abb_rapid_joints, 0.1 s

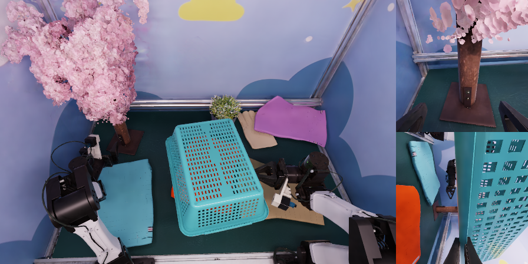R joints 1 71 26 50 -87 -87, 228 -127 238, 3 100 0, 2 0 100, 8. L joints 28 105 34 66 33 2, 429 429 141, 99 -9 -8, -9 -100 1, 91. Camera -125 78 885, 64 -3 -77, -3 -100 2
T_ROB_R: MoveAbsJ [1.5,71.3,26.1,49.8,-87.0,-87.0], vmax, fine, tool0;
T_ROB_R: g_MoveTo 7.9;
T_ROB_L: MoveAbsJ [27.9,104.7,34.0,66.0,33.0,2.5], vmax, fine, tool0;
T_ROB_L: g_MoveTo 90.7;

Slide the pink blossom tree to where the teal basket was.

T_ROB_R: g_MoveTo 0.0;
T_ROB_L: MoveAbsJ [28.8,91.1,28.8,53.8,25.9,2.7], vmax, fine, tool0;
T_ROB_L: g_MoveTo 90.8;
